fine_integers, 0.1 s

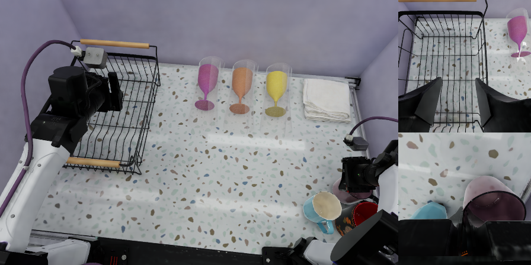R 213 -458 75, 30 5 -95, 5 -100 -4, 5. L 421 245 274, 87 -7 -49, -8 -100 -1, 57. Camera 5 -14 867, 44 1 -90, 1 -100 0
21301,-45829,7507,-30582,-635,-4782,516,42062,24503,27380,26759,-1214,15745,5705

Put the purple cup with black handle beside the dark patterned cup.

21981,-46366,7010,-30671,-753,-5679,0,42062,24504,27399,26743,-1211,15770,5620
